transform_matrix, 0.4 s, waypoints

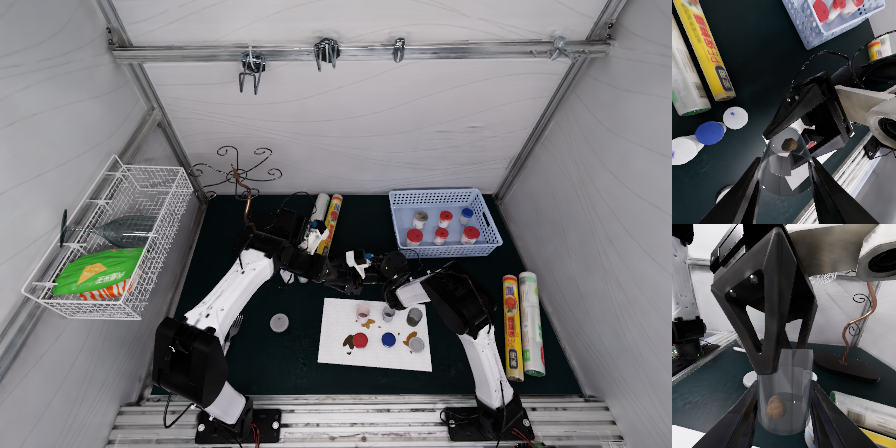R 342 86 140, -7 99 11, 100 6 7, 45. L 338 103 174, 23 -52 -82, -51 -78 36, 48. Camera -83 62 905, 62 0 -78, -1 -100 -1
right matrix: -0.067 0.996 -0.065 0.342 -0.111 0.058 0.992 0.086 0.992 0.073 0.107 0.140; gripper: 0.045
left matrix: 0.833 -0.506 0.225 0.338 -0.334 -0.783 -0.525 0.103 0.442 0.362 -0.821 0.174; gripper: 0.048

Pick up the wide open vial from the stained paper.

right matrix: -0.055 0.996 -0.064 0.342 -0.109 0.058 0.992 0.086 0.993 0.061 0.105 0.139; gripper: 0.032
left gripper: 0.087
